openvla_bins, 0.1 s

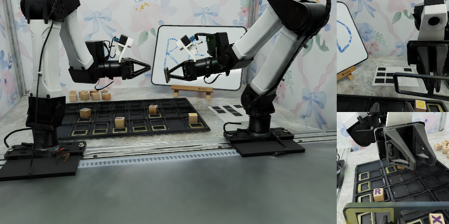R 5 -130 985, -98 18 13, 9 -21 97, 11. L -79 -159 1027, 98 -8 17, 19 28 -94, 27. Camera 373, 0 -95 -32

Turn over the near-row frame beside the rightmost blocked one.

128 126 128 131 125 131 0 135 127 129 128 133 129 73
